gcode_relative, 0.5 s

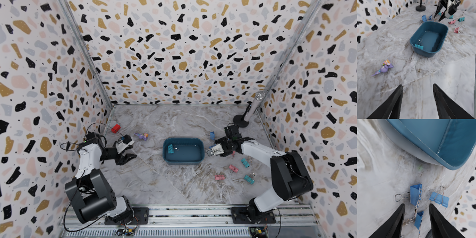R 345 -176 56, 40 30 -87, 80 35 49, 44. L 265 296 153, 39 -70 -59, -87 -49 0, 60. Camera -123 74 891, 64 -2 -77, -1 -100 2

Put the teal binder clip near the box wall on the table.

T1 G91 G1 X-4.6 Y41.8 Z49.0 A1.5 B5.9 C-3.3 S44.4
T2 G91 G1 X0.0 Y0.0 Z0.0 A0.0 B0.0 C0.0 S60.0
